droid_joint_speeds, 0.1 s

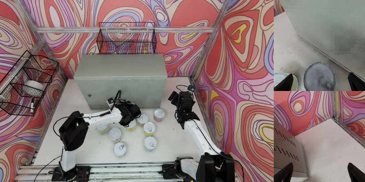R joints 2 68 43 -2 15 25, 378 -342 203, 87 -24 -44, -38 -88 -28, 93. L joints -54 115 85 -59 -57 -90, 337 91 112, 66 51 -55, 61 -79 0, 93. Camera -119 -64 880, 63 -1 -78, -2 -100 -1

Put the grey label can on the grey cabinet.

[0.00, 0.00, 0.00, 0.00, 0.00, 0.00, 0.01, -0.01, 0.09, -0.05, 0.11, 0.00, 0.00, 0.00]
